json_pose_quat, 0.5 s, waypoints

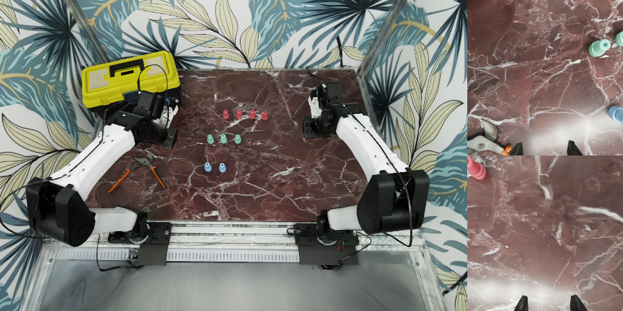R 317 -267 145, 41 5 -91, 9 -100 -1, 31. L 286 210 146, 40 -13 -91, -32 -95 -1, 31. Camera -159 -24 879, 46 2 -89, 1 -100 -2
{"right": {"position": [0.317, -0.267, 0.145], "rotation": [0.015, -0.977, -0.042, -0.209], "gripper": 0.031}, "left": {"position": [0.286, 0.210, 0.146], "rotation": [0.031, 0.964, -0.159, 0.212], "gripper": 0.031}}

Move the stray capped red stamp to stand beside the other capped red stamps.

{"right": {"position": [0.291, -0.287, 0.145], "rotation": [0.005, -0.978, -0.024, -0.207], "gripper": 0.032}, "left": {"position": [0.286, 0.211, 0.146], "rotation": [0.031, 0.964, -0.160, 0.212], "gripper": 0.032}}
